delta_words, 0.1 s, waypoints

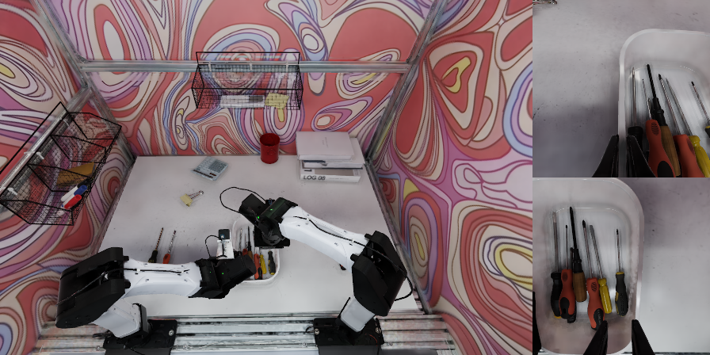R 18 754 355, 0 98 20, 100 0 3, 20. L -114 814 348, 1 62 78, 100 -5 3, 6. Camera 883, 0 77 64, 100 0 0

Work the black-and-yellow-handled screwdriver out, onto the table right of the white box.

R left 9 down 22 away 2 tipnear 4 ccw 2 tipright 8 open 1 L up 1 tipaway 0 close 6
